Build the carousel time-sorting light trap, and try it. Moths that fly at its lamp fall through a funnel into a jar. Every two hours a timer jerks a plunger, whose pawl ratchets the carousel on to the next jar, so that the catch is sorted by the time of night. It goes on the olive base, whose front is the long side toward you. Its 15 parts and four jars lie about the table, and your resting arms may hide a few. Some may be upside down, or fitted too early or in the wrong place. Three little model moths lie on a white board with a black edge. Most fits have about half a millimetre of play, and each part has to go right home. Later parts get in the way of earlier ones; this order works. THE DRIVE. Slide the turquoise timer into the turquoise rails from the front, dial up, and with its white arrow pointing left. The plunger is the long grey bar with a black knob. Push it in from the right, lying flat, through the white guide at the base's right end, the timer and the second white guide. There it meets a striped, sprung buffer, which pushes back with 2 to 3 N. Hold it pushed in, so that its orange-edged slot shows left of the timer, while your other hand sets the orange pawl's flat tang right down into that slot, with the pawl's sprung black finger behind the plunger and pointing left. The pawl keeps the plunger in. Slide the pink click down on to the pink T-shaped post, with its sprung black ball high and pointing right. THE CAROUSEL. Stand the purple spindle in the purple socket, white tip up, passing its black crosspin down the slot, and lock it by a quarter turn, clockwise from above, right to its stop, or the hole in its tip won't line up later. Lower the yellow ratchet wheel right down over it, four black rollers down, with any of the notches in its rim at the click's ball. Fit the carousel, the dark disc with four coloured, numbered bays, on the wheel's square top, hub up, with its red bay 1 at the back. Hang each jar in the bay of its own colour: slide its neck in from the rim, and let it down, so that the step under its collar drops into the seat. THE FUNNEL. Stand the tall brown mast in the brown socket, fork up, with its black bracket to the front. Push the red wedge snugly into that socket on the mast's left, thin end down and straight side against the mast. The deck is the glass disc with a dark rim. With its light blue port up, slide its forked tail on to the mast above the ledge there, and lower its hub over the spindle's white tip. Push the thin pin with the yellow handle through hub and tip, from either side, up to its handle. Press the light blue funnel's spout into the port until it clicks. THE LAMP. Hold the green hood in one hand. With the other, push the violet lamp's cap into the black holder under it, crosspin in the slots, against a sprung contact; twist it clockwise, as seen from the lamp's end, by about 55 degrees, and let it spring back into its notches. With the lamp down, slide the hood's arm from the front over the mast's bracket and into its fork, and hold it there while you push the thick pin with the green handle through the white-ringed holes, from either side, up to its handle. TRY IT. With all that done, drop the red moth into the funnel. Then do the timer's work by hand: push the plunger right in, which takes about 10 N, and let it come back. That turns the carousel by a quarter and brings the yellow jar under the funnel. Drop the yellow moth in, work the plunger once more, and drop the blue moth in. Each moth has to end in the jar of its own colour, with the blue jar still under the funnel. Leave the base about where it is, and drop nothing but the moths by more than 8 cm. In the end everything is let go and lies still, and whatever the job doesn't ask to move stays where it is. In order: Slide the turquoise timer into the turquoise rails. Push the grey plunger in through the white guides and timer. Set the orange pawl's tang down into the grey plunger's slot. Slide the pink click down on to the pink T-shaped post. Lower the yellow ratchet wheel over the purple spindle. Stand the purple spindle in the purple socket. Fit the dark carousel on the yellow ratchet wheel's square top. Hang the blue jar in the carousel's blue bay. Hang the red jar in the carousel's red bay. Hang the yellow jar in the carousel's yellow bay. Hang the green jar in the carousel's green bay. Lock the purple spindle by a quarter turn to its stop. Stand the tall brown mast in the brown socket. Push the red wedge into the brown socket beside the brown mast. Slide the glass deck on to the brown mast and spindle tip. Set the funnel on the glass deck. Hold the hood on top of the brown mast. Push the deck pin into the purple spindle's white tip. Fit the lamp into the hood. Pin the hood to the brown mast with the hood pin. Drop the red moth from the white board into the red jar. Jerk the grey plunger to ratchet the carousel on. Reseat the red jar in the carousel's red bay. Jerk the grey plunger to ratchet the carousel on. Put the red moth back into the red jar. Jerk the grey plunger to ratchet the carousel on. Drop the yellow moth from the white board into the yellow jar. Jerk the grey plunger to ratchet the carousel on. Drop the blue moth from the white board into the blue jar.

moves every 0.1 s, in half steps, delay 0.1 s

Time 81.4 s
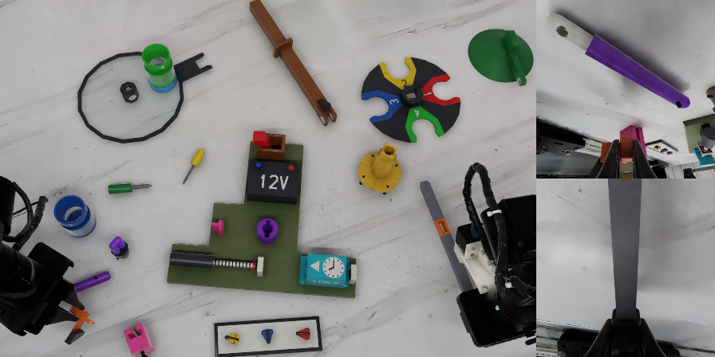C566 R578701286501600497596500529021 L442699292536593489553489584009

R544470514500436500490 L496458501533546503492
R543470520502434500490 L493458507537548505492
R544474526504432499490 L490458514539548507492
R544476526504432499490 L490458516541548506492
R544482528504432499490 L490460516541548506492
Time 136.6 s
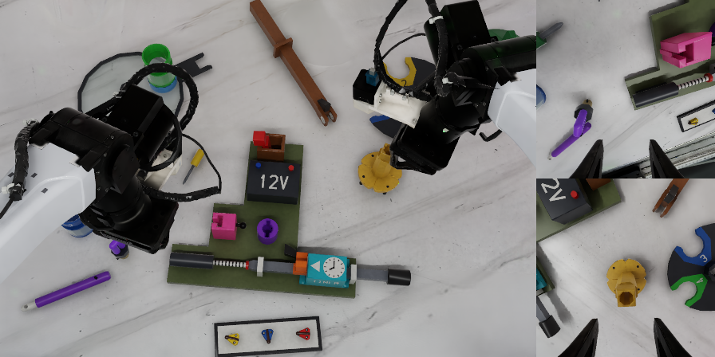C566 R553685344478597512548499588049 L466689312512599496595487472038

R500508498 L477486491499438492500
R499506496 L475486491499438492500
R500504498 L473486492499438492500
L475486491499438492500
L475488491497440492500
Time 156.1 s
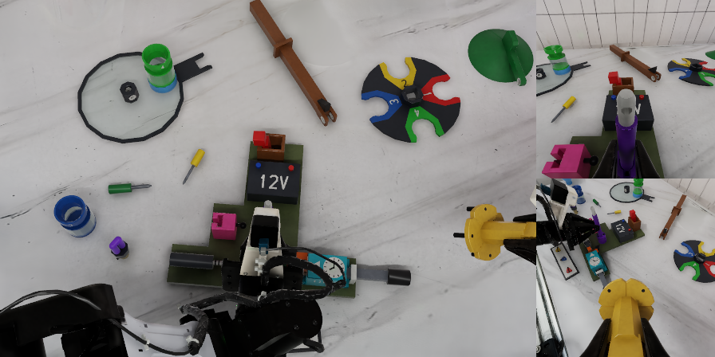C566 R575660304433562541553500585026 L507694322509524597600499491013

hold
hold
L500500500500500500522
L500500500500500500522
L500500500500500500518
hold
L498496500
L498496500
L498496500
L498496500
L498496500
L498496500
L498496500
L498496500
L498496500
L498496500
L498496500
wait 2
R473496506499494492490 L496490474
R445490512496490486490 L493484449
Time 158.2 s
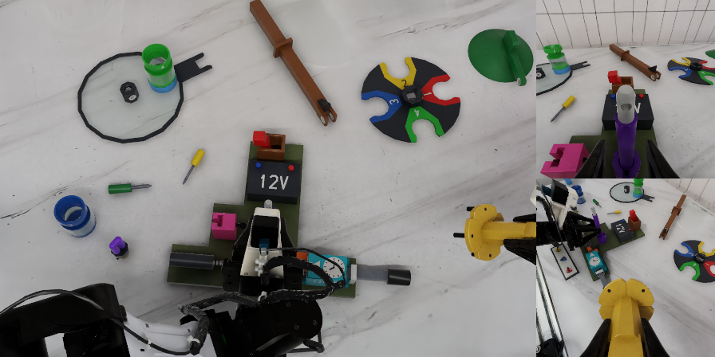C566 R574660304433563540552501585026 L507694321509524597600499491033

R430486516497488482490 L475464441496506503500
R439482523499494480490 L457450452495510505500
R462482530499502482490 L447454471493510507500
R467480535501504482490 L447456483491514511500
R467476537504504483490 L450464487488522516500
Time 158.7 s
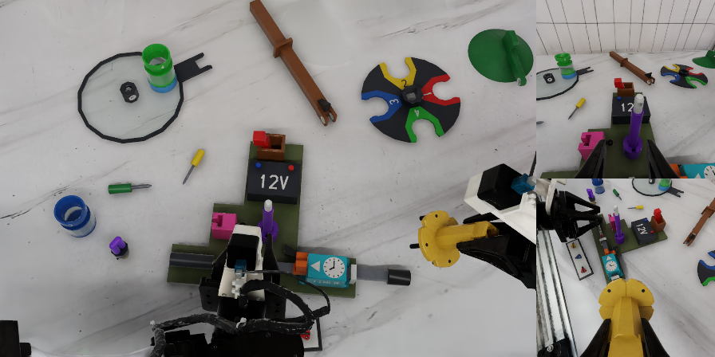C566 R560660304435572527540502591026 L501682312516523596599495485033

R461476538506502483490 L446462489487528520500
R477480536506504487490 L463478493489522520500
R475478536508504487490 L469482492487526522500
R469478537508502487490 L464486489486528526500
R455472537510496486490 L452470489485530524500
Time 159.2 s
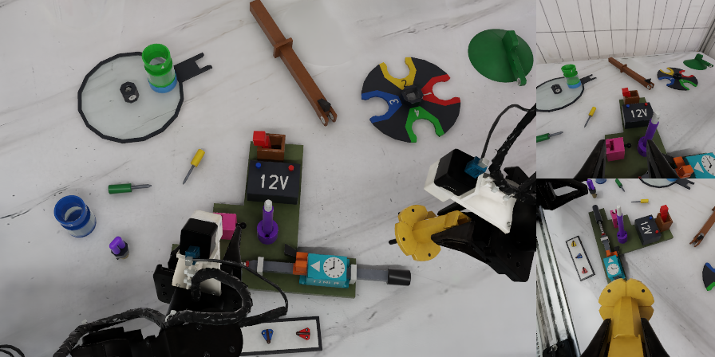C566 R552659306441578521537503593026 L491671311525528593597497475033

R469474535511500490490 L466478489489526520500
R469476537511502490490 L470484486487528522500
R463476538510500488490 L470476486485532522500
R449472538512496486490 L460458487485534520500
R463474538513498492490 L474456488490530512500
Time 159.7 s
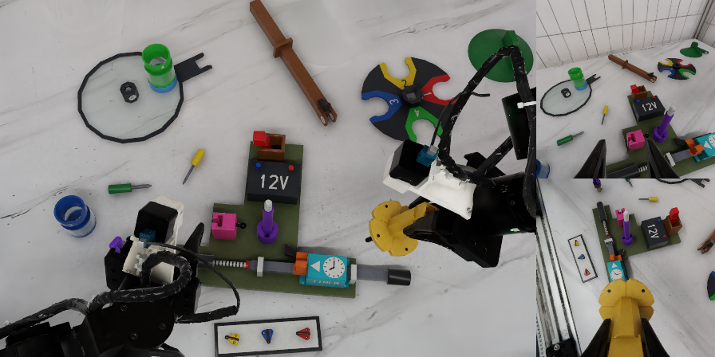C566 R544658308447583515531503595026 L479662310533534588594501465033

R457474538513498490490 L473466482488536514500
R443474540510496486490 L467482478482542519500
R421474541510490484490 L448486477480544519500
R417478540508490483490 L449480469482552515500
R422484537507492481490 L458490461482560513500
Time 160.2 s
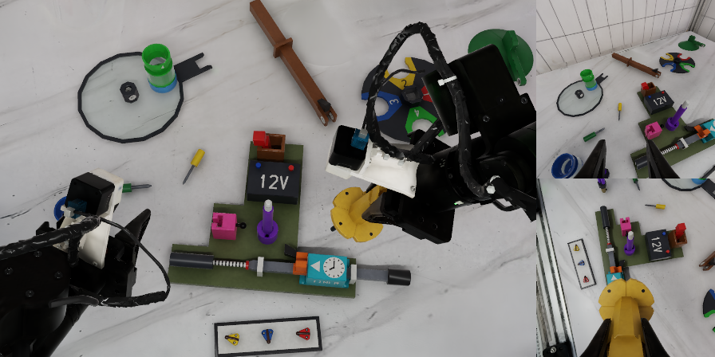C566 R531657312454588511523500597026 L463654311538541583590503457033

R422484535507492481490 L468506456482566513500
R424486533507490481490 L477514451481572509500
R424488533505490481490 L483514450482576504500
R426494531503490479490 L483508454486578502500
R429500526503490479490 L488502455492576497500
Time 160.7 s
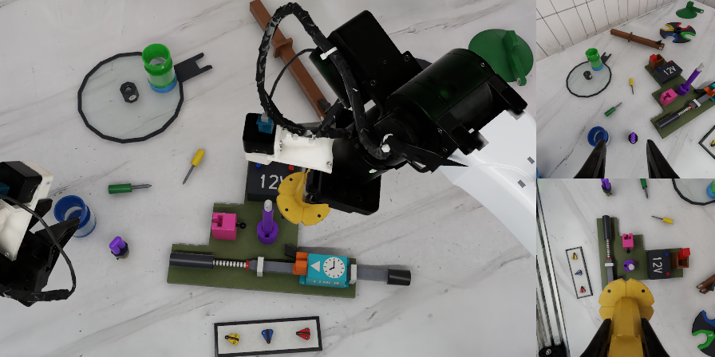C566 R514656318464593506513499599026 L445659308547559566580503440033

R452502517502492484490 L506490459501564494500
R475514510502496486490 L509486460505554491500
R491522507500498488490 L503482467507544493500
R491524509501498490490 L491478477507536493500
R486526512501498494490 L492480483505530491500
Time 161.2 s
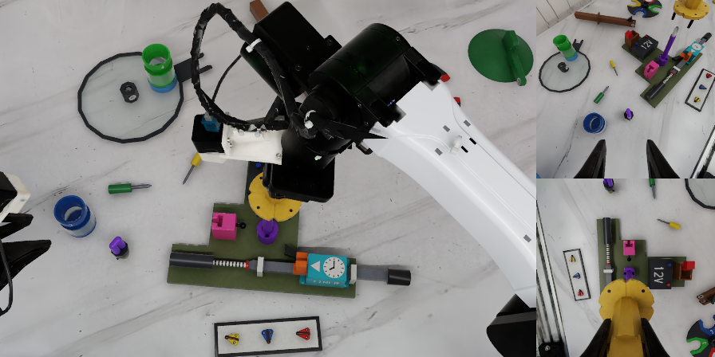C566 R508660319474596501509502600026 L438661304560564548562501421033

R486522512 L504482485505522489500
R488516512508498499490 L514478488507516489500
R487516510508498501490 L519474491509510489500
R488514512508498503490 L516474496506506487500
R486512514511500505490 L514474498506502487500
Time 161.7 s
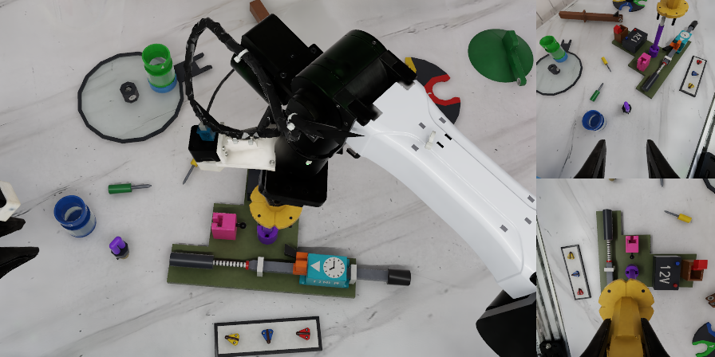C566 R508666319477597498508504600026 L437662303564565541554501416034

R486508514511500505490 L514474500504500487500
R488500514511500507490 L512478500504500487500
R490492512511500505490 L510484501503500490500
R491492509511498505490 L506490501501500492500
R491492509511500505490 L502496502
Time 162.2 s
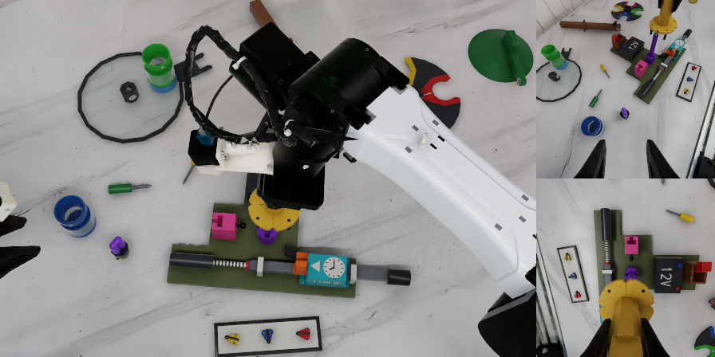C566 R508668319477597498509504600026 L439659302567561542553500415034

R491492509511498505490
R489492510510498503490
R491492509508500503490
R493492509506500503490
R497494506
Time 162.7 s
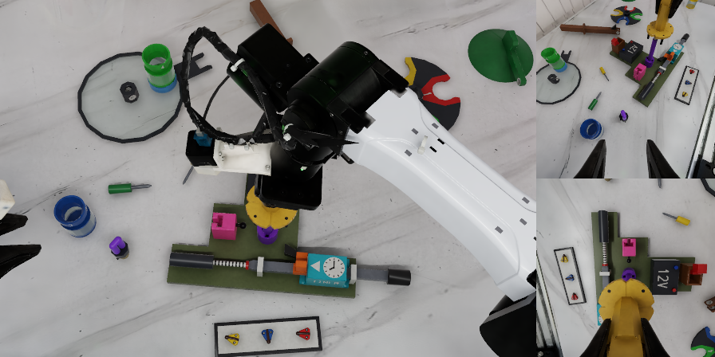C566 R507668320476597501508501600026 L439659303568560542553499415034

R500494502
R502494500
R502494500
R502494500
R502494498
R502494498
R502496498
R502496500
R502496500
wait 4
R500500498
R498500500
R498502500
hold
R498504500
R498504500
R498506500
R498506500
R498506500
R498508500
R498508500
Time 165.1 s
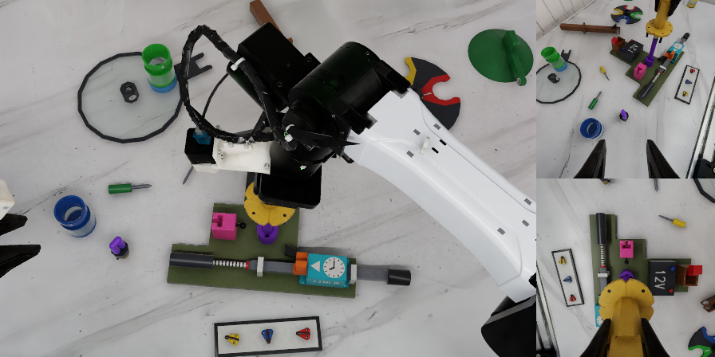C566 R506667320476597502508500600026 L439659303568560542553499415034

R498506500
R498504502
hold
hold
R500506498
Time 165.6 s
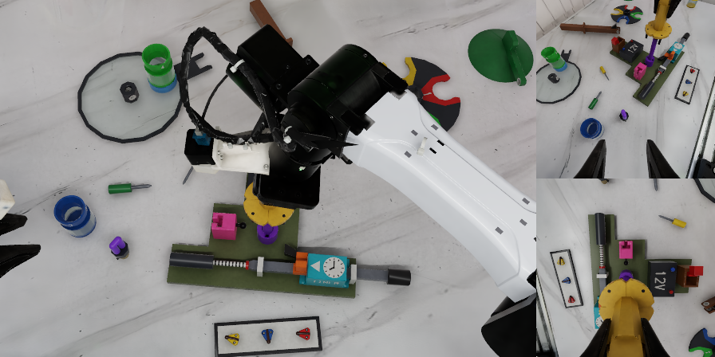C566 R506668321475597502508500600026 L439659303568560542553499415034

R500510498
R500516498
R498516500
R496514503
R496512503
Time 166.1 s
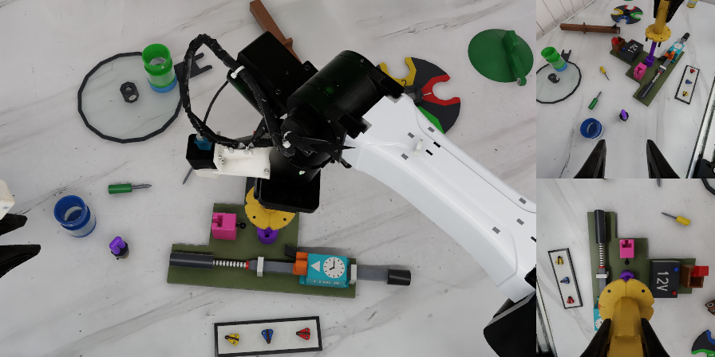C566 R507671320476597502508500600026 L439659303568560542553499415034

R496514503
R498514500
R498514502
R496514503
R498514500
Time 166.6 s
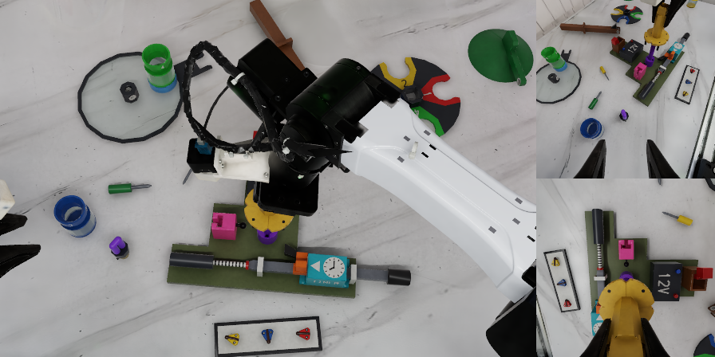C566 R506673320475597502508500600026 L439659303568560542553499415034

R500520500
R500526500
R500528500
R498524502
R498524502
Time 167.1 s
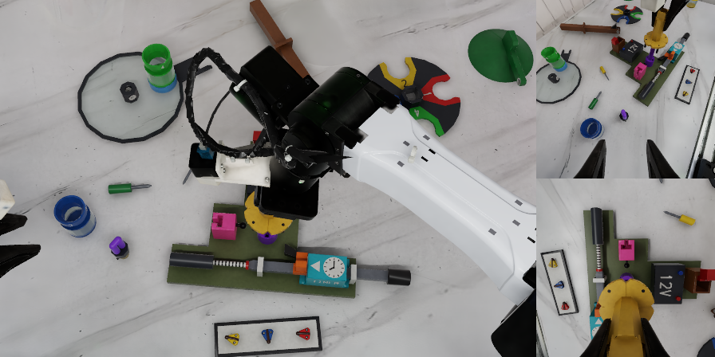C566 R506676320475597502508500600026 L439659303568560542553499415034

R498522502
R498522502
R498520502
R498520502
R498520502
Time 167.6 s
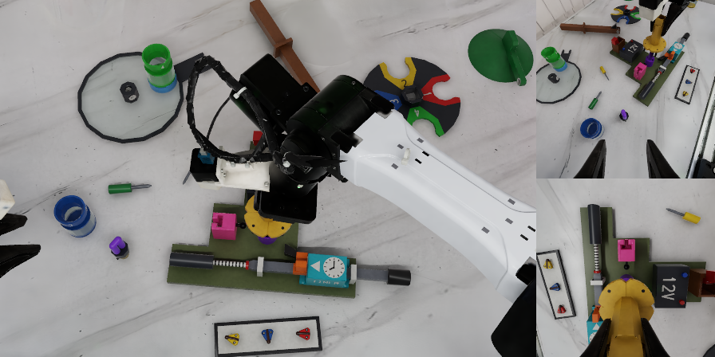C566 R506680320475597502508500600026 L439659303568560542553499415034

R498522502
R500522502
R500520500
R500520502
R500520500
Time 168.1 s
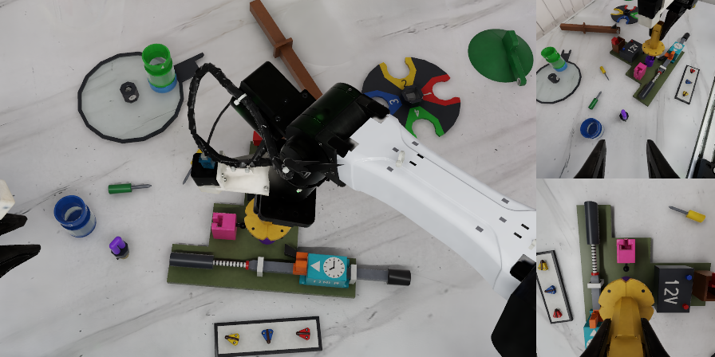C566 R506683320475597502508500600026 L439659303568560542553499415034

R500520500
R500520500
R500518502
R500520502
R500522502
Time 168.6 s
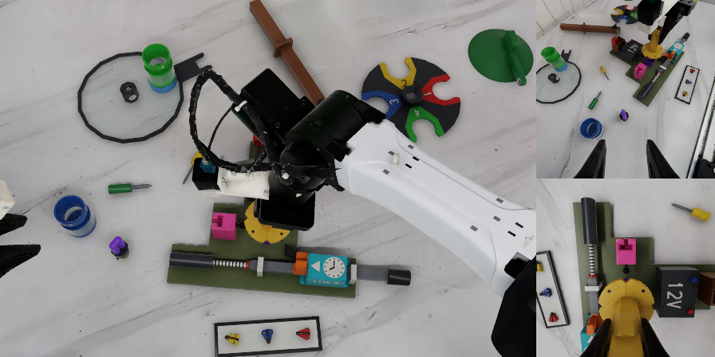C566 R506686320475597502508500600026 L439659303568560542553499415034

R500522502
R500522502
R500522500
R500522500
R500524502
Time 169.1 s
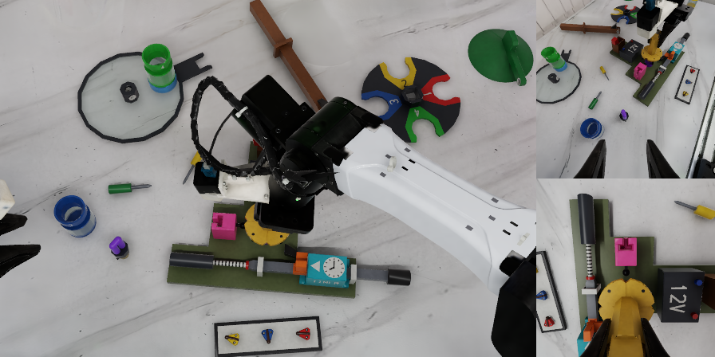C566 R506689320474597502508500600026 L439659303568560542553499415034

R500524502
R500524502
R500526502
R500528502
R500528502
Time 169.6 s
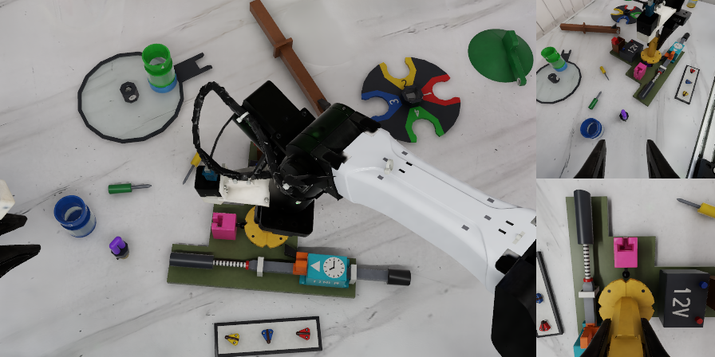C566 R506692320474597503508499600026 L439659303568560542553499415034

R500524502
R500520502
R500518502
R500518502
R500518502
R500518500
R500518502
R500516502
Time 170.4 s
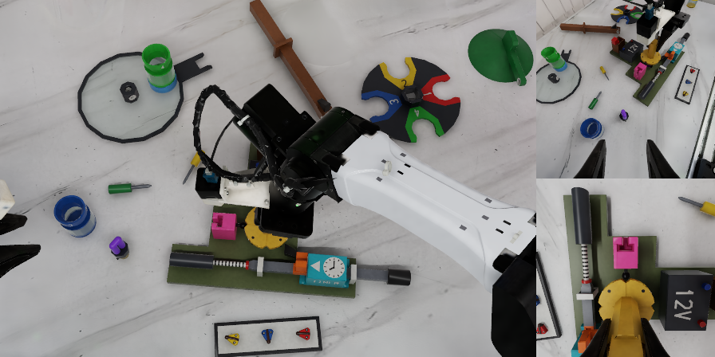C566 R506693320474596503508499600026 L439659303568560542553499415034

R500514502
R502510500
R500500500500500500490
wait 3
R500500500500500500522
R500500500500500500522
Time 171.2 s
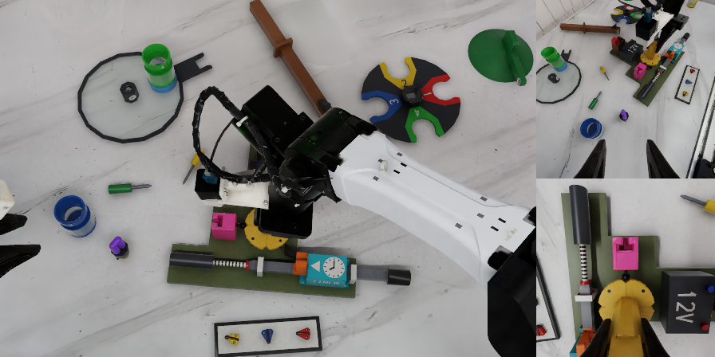C566 R506694321474597502508500600027 L439659303568560542553499415034

R500500500500500500519
hold
R504502497
R504502497
R504502497
R504502497
R504502497
R504502497
R504502497
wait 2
R512472496 L490520514498500502535
R520444495 L479542525497502506535
